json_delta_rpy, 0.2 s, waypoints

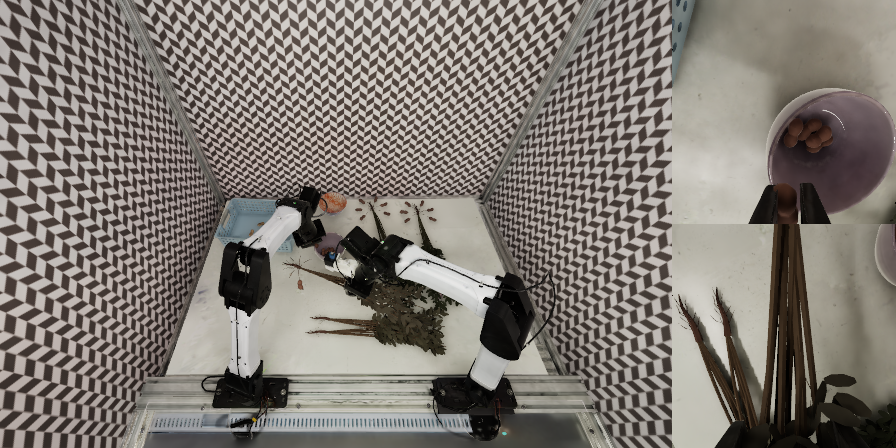R 252 22 147, 13 32 -94, 93 -37 0, 51. L 438 145 101, 21 -15 -96, 32 -92 22, 14. Camera -115 55 888, 63 2 -78, 0 -100 -2

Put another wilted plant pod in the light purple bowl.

{"right": {"position": {"x": 0.2, "y": 0.1, "z": 0.4}, "grip": 0.50}, "left": {"position": {"x": 14.5, "y": -32.6, "z": -22.3}, "rotation": {"roll": 2.0, "pitch": -1.9, "yaw": -1.6}, "grip": 0.11}}
